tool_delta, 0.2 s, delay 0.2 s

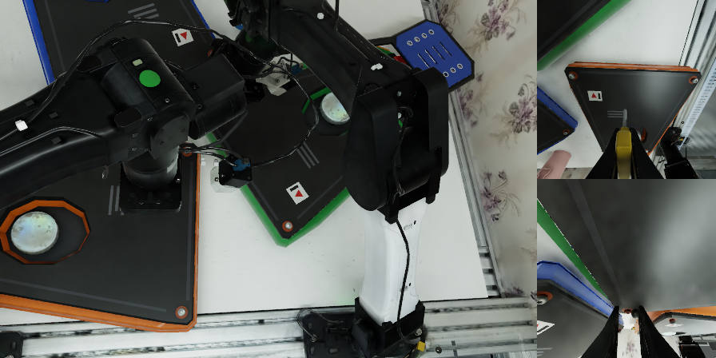R 39 664 400, -32 95 -8, 26 1 -96, 26. L -41 577 199, -1 100 -1, 7 -1 -100, 12. Camera 735, 18 92 36, 98 -19 0

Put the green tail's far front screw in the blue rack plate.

R495507500499500500501 L500500500500500500488
